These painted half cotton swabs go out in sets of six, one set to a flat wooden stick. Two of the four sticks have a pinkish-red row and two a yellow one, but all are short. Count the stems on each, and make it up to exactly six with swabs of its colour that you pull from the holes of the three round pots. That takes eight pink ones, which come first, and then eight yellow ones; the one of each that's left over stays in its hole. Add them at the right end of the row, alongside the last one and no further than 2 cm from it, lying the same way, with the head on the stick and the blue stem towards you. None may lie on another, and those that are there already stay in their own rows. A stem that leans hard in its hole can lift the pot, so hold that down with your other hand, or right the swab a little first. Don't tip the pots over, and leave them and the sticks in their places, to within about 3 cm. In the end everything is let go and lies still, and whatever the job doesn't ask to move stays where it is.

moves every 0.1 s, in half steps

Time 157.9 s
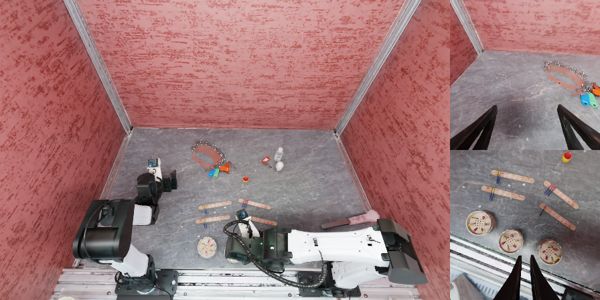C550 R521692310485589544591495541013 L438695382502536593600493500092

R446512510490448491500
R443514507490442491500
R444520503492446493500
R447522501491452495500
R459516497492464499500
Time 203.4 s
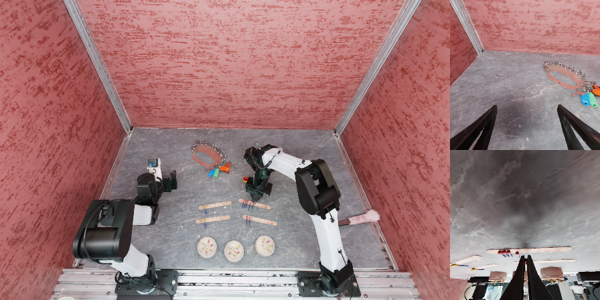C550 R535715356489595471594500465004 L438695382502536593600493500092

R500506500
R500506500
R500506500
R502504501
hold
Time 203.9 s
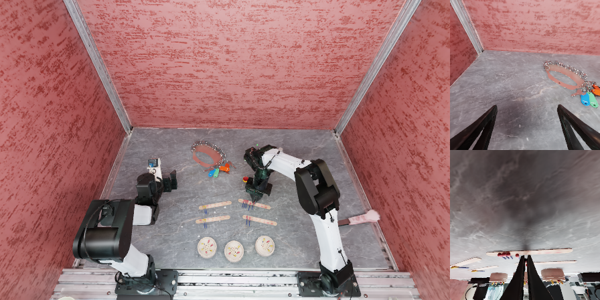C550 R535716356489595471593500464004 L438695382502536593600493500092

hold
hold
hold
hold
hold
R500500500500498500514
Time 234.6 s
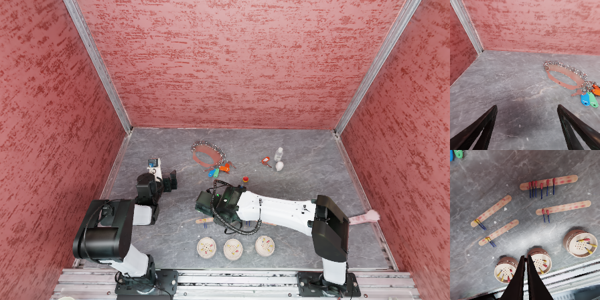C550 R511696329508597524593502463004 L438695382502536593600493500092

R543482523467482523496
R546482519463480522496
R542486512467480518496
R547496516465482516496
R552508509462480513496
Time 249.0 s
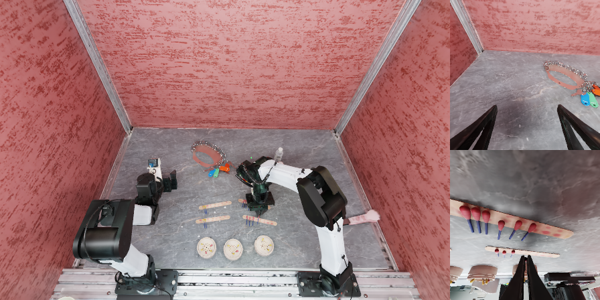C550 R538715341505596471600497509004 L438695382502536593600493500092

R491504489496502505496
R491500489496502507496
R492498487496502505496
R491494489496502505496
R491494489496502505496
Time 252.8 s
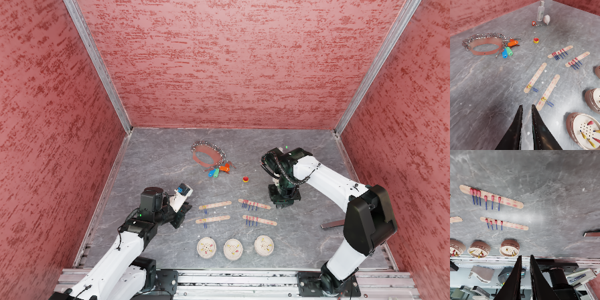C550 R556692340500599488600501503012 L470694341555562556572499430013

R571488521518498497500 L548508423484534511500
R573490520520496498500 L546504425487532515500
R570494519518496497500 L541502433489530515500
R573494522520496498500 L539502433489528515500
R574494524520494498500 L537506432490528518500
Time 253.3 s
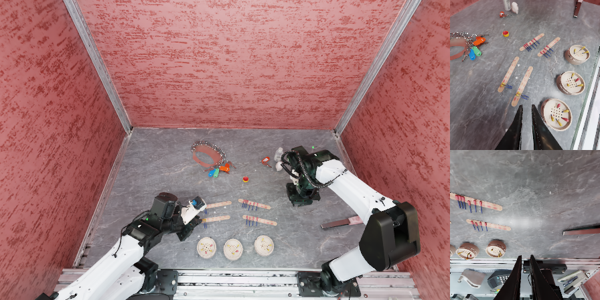C550 R571688340500600496600500500012 L481695328562569538553499415013

R570498523518494497500 L536506436491526516500
R573498526520494496500 L532504441490526518500
R577498528520494496500 L528504446492526518500
R572500526518494497500 L526502454492522516500
R565500528520494498500 L519510460492520516500
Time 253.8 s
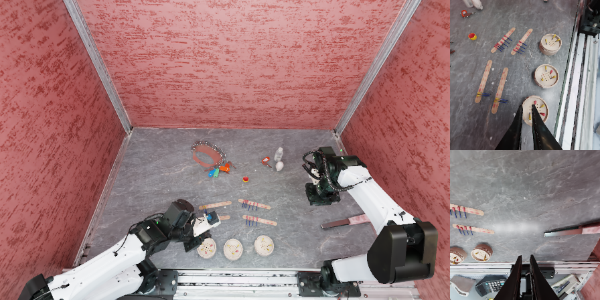C550 R586686341500600504600500497012 L490696316563575522533501406013

R554502526520492498500 L513510466495516515500
R550504527520492498500 L511508472496514511500
R531502527517492499500 L506502481497508508500
R526504530517492499500 L501508492498502506500
R524506529515494499500 L499514497
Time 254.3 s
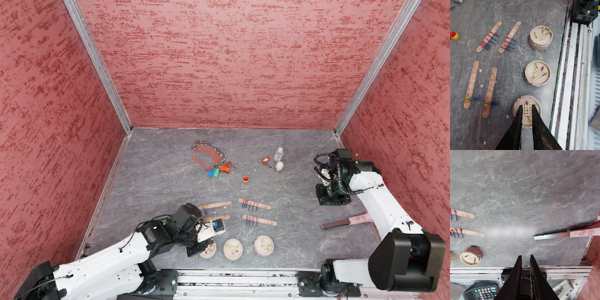C550 R593686342500599511600500499012 L492698312560578517526501403013

R527508528515498499500 L499520497
R523506526515498499500 L499524497
R515504526515496501500 L496524494
R512504527515496501500 L494526494
R512506527515498501500 L496526494
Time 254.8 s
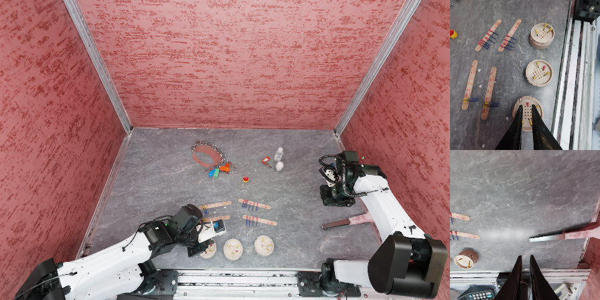C550 R597687342501599515600499498012 L492700312560578517526501403013

R513508525513498500500 L496530494
R510506527513498500500 L494528494
R508504528512498502500 L496520494
R504502527510498501500 L496514494
R505502525510498501500 L496512494
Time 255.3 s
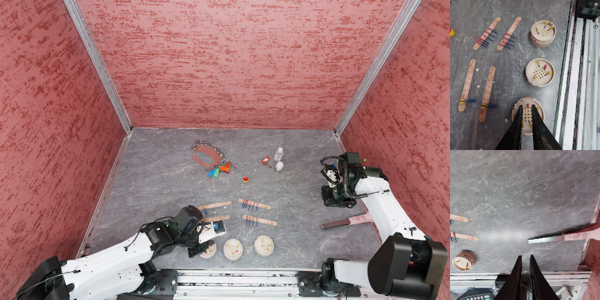C550 R598687342501599517600500498012 L492702312560578517526502403013

R503502524508498501500 L494514494
R503502524508498501500 L494514494
R504502520508498501500 L494514494
R503504516 L496508494
R501504509 L497504497
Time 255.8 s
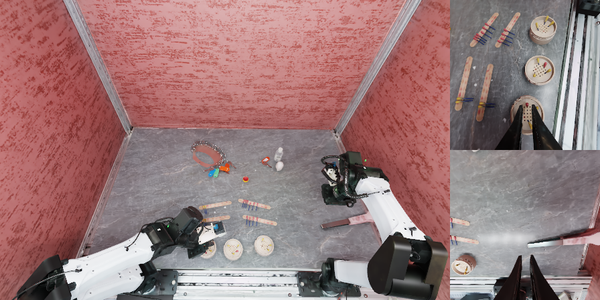C550 R599687345500598521600500499012 L492704312559579516526501403013

R499504504
hold
R501504498
hold
hold
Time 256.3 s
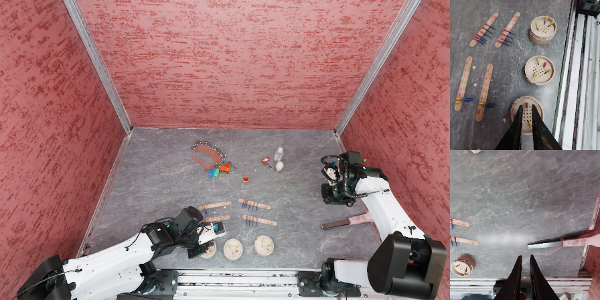C550 R599688345500598521600500499012 L492704312559579516526501403013

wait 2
L498510499
L497518501
L499526504
L502524507
L508512509
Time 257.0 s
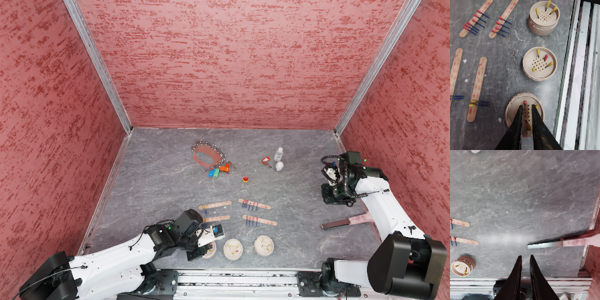C550 R599688345500598521600500499012 L490709310556581514526499403013

L509506511504500493500
L511504512504500493500
L510508509504500495500
L508512507
L508510507504500495500
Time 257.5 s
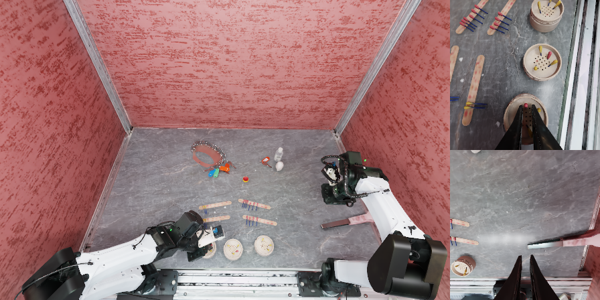C550 R599688345500598521600500499012 L490712311557581515526499403013

L508506507504500495500
L510498509504500495500
L510494509
L508494507
L506494506
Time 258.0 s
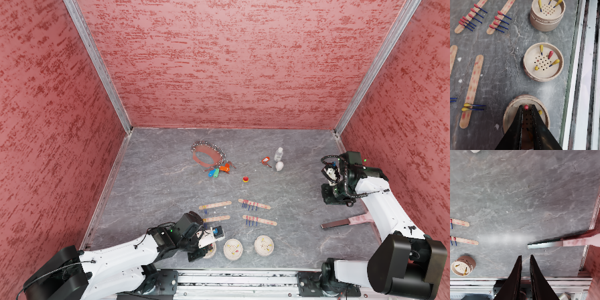C550 R599688345500598521600500499012 L490713311557580515526500403013

L506496506
L505496504
L503496503
hold
hold
hold
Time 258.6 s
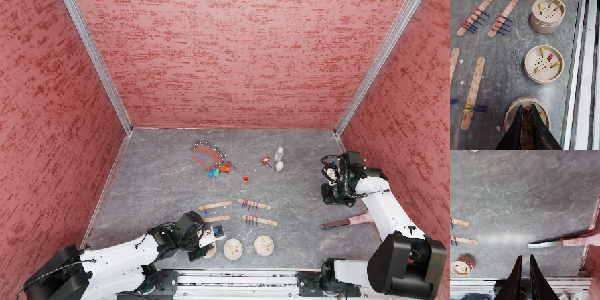C550 R599688345500598521600500499012 L491712312558580516526500403013

L502498501501500498487
L502498501501502498487
hold
hold
hold
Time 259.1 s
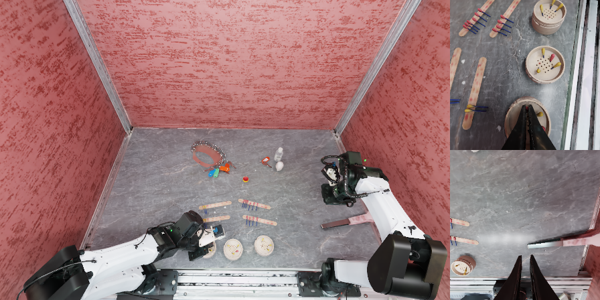C550 R599688345500598521600500499012 L491712312559579516527500404005

hold
L504494499505502485496
L506488500510502470496
L506484500513502462496
L511480499512504458496
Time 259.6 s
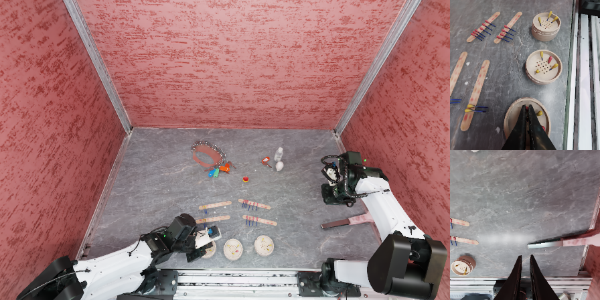C550 R599688345500598521600500499012 L491712312568570520528500404005

L516472503508504469496
L522462505505502478496
L522458503504502487496
L520460502503502492496
L520458504
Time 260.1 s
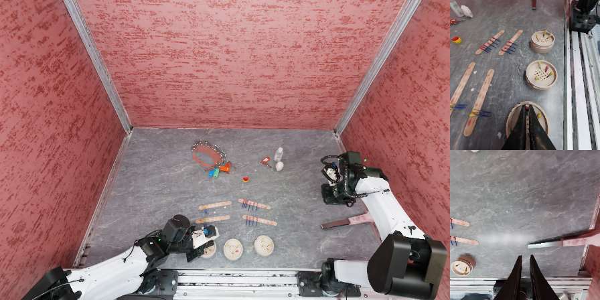C550 R599688345500598521600500499012 L492708312576562522527501404005

L520458504
L519450506497496501496
L522442505496492505496
L530442512489480515496
L533452521483468526496
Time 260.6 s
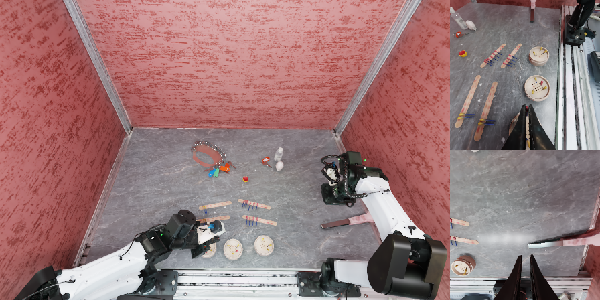C550 R599688345500598521600500499012 L498696313575562522527500404005

L540470532477456532496
L537492540474448540496
L537500546475444538496
L539498549476444534496
L541496547475446530496
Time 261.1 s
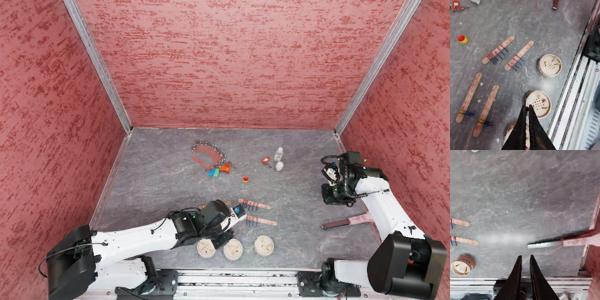C550 R599688345500598521600500499012 L510694320554580524550493414005

L541502543473448531496
L540506538471450530496
L537508535469450530496
L534510530465452529496
L530514529462452527496
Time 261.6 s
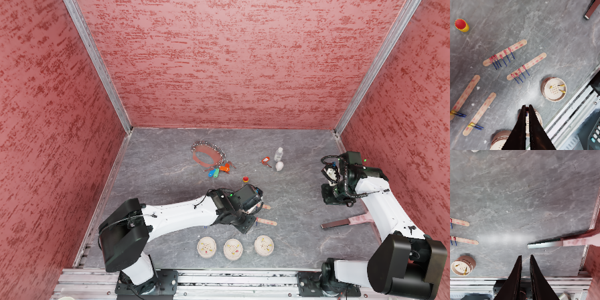C550 R599688345500598521600500499012 L524695329536591520572487432005

L529518526460454527496
L526520523458454526496
L523524518454456525496
L523528514452458524496
L518536508450458524496
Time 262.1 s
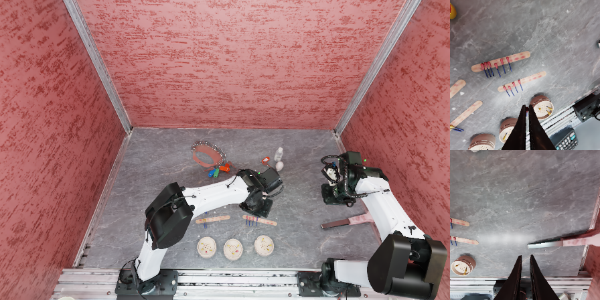C550 R599688345500598521600500499012 L537698338526597506587480456005

L517544506449458521496
L506552496453464520496
L497556491458468518496
L485540482469478517496
L483536482479486514496
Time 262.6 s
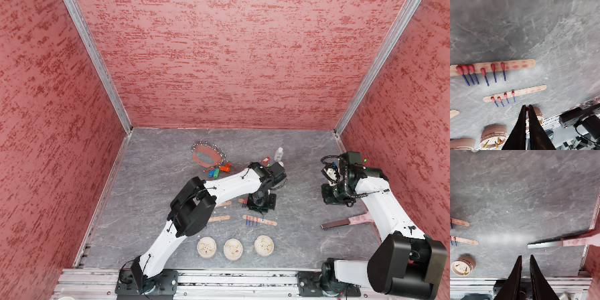C550 R599688345500598521600500499012 L541707341521597490594477476005

L484532484488492511496
L487536487491494510496
L485542489492496512496
L481546487491496514496
L481546487491496514496
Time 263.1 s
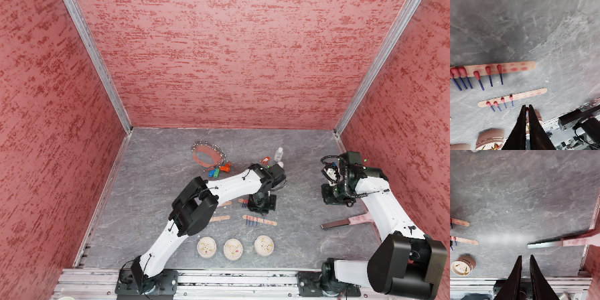C550 R599688345500598521600500499012 L542710340522597488594475478005

L479544487493496515496
L481540487494496513496
L481538487494498513496
L481540487494498513496
L479536487493498515496
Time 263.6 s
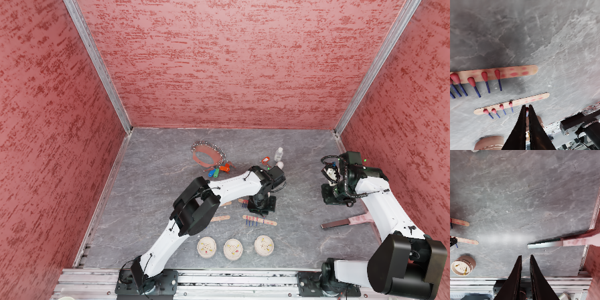C550 R599688345500598521600500499012 L543713341523597488594475478005

L477532486493498515496
L477528486493498515496
L477524486493498515496
L477524486493498515496
L477524486493498515496
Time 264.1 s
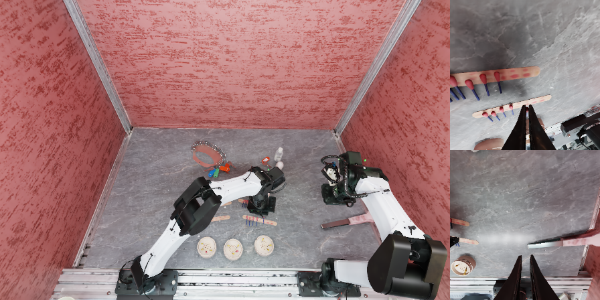C550 R599688345500598521600500499012 L542715340522597487595476478005

L477520486494498513496
L483512488494498511496
L488504492497498508496
L493502496
hold
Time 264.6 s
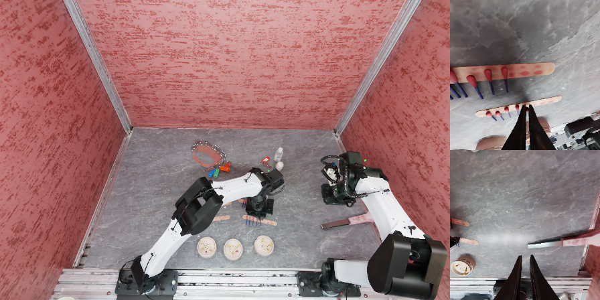C550 R599688345500598521600500499012 L540717339517597485596480480005

hold
hold
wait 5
L501498503501500498514
L501498503501500498505
hold
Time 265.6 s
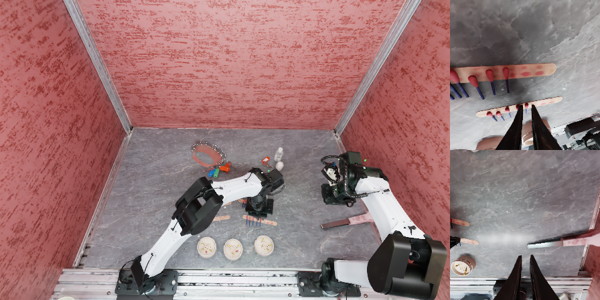C550 R599688345500598521600500499012 L540717339516597485596481480013

hold
L506472502501500496500
L509448505504500493500
L511430499511514491500
L508418494518526491500
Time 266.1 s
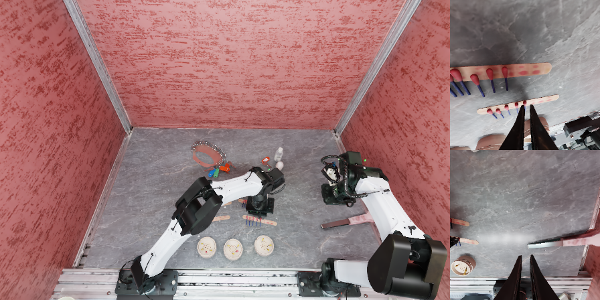C550 R599688345500598521600500499012 L540715339516598485596481479008

L498420487524538491506
L496420482527548488506
L487426477528554486500
L480440477527556488500
L480450477528556486500
